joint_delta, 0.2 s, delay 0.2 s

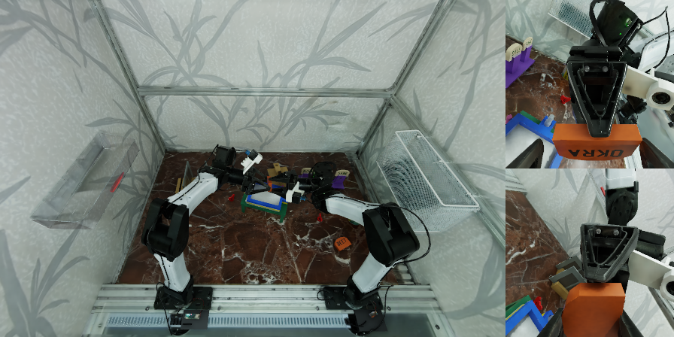R joints 20 100 56 44 -70 -61, 333 -14 250, 0 100 -1, 50 0 87, 44. L joints -19 104 80 -17 71 9, 339 8 251, -12 -97 -21, -86 0 51, 83. Camera -115 62 886, 64 -1 -77, 0 -100 1

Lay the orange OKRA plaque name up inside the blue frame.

R500500500500500500456 L496493503503486503501
